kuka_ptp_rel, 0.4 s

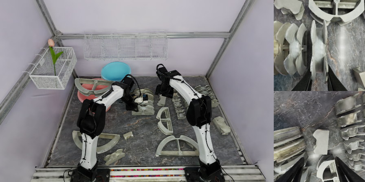R joints 22 134 127 -72 5 37, 468 -132 93, 20 -1 -98, -27 -96 -4, 71. L joints -26 119 96 -55 24 60, 373 54 85, -1 -46 -89, -100 -4 3, 30. Camera -122 62 864, 64 -1 -77, -1 -100 0

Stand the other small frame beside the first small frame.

R: PTP_REL {A1 0.01, A2 0.13, A3 0.06, A4 -0.03, A5 0.02, A6 0.01}
R: GRIP(70.9)
L: PTP_REL {A1 0.04, A2 -0.16, A3 -0.18, A4 0.13, A5 -0.03, A6 -0.16}
L: GRIP(0.0)
